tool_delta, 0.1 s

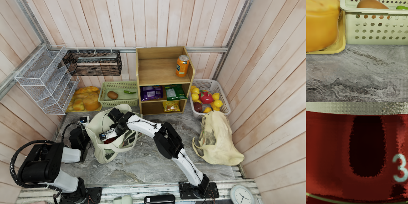R -233 823 407, -48 88 -2, -47 -24 85, 66. L -375 793 483, 5 28 96, 100 -8 -3, 93. Camera 879, 0 77 64, 100 0 0

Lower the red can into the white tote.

R491476503510496505489 L500500500
